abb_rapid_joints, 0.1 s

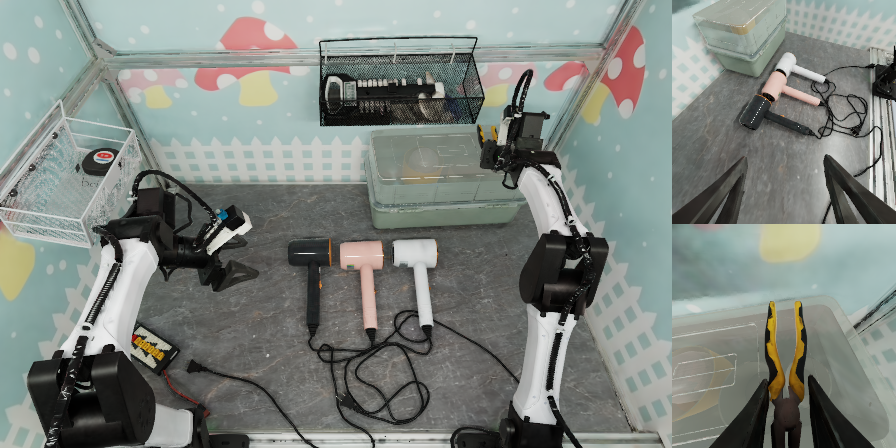R joints -5 132 127 -31 -2 1, 640 -367 224, 81 -6 -59, -10 -99 -3, 35. L joints 7 82 74 -64 50 66, 308 213 244, 29 -74 -61, -92 -38 2, 76. Camera -121 32 893, 62 0 -78, 0 -100 0
T_ROB_R: MoveAbsJ [-5.3,131.7,127.0,-30.7,-2.1,1.1], vmax, fine, tool0;
T_ROB_R: g_MoveTo 34.5;
T_ROB_L: MoveAbsJ [6.7,82.2,74.2,-63.6,49.8,66.2], vmax, fine, tool0;
T_ROB_L: g_MoveTo 75.7;

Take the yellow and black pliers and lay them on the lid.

T_ROB_R: MoveAbsJ [-4.9,134.2,129.6,-29.1,2.2,1.9], vmax, fine, tool0;
T_ROB_R: g_MoveTo 0.0;
T_ROB_L: MoveAbsJ [6.7,82.2,74.3,-63.6,49.8,66.2], vmax, fine, tool0;
T_ROB_L: g_MoveTo 75.9;
